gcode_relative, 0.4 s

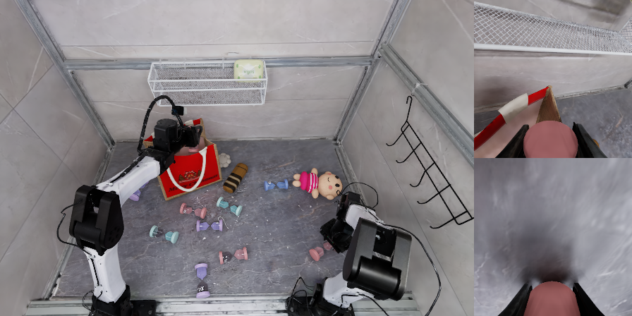R 205 -394 16, -1 1 -100, -86 -51 1, 42. L 572 106 254, 87 -37 -31, -32 -92 22, 43. Camera -110 -51 897, 64 -1 -77, -2 -100 -1

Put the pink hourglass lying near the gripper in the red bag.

T1 G91 G1 X4.1 Y2.4 Z43.0 A-0.1 B-0.8 C1.2 S0.0
T2 G91 G1 X1.6 Y0.9 Z13.7 A0.1 B0.0 C0.0 S55.5
